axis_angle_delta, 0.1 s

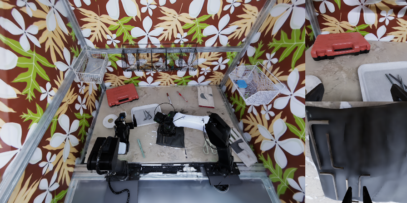R 228 12 40, 1 2 -100, -18 -98 -2, 13. L 345 290 125, 98 1 -18, 2 -100 3, 94. Camera -118 114 892, 61 -1 -79, -5 -100 -2

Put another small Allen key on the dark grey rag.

right position: 2.3 -0.6 3.6; rotation: 0.43 -0.81 0.40 5.3; gripper: 1.3
left position: 0.0 0.0 0.0; rotation: 0.76 -0.58 -0.31 0.1
